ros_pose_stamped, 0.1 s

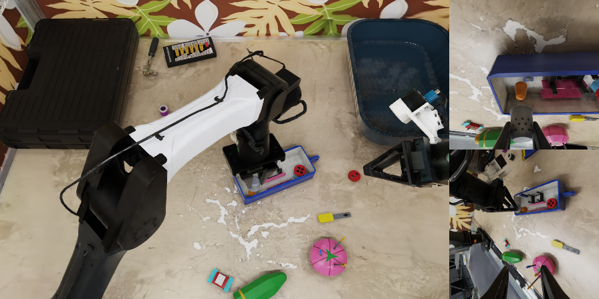R 261 -199 183, 11 75 -65, 26 -66 -71, 35. L 289 -4 68, -26 -6 -96, 35 -93 -3, 23. Camera 18 24 703, 47 5 -88, 3 -100 -4
right_pose: {position: {x: 0.2606, y: -0.1991, z: 0.1828}, orientation: {x: -0.904, y: -0.096, z: -0.106, w: 0.402}}
right_gripper: {position: 0.0347}
left_pose: {position: {x: 0.2893, y: -0.0040, z: 0.0676}, orientation: {x: 0.975, y: 0.181, z: -0.132, w: 0.007}}
left_gripper: {position: 0.0226}

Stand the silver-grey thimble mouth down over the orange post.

right_pose: {position: {x: 0.2603, y: -0.1991, z: 0.1829}, orientation: {x: -0.904, y: -0.096, z: -0.107, w: 0.402}}
right_gripper: {position: 0.0341}
left_pose: {position: {x: 0.2895, y: -0.0031, z: 0.0575}, orientation: {x: 0.974, y: 0.181, z: -0.132, w: 0.007}}
left_gripper: {position: 0.0161}
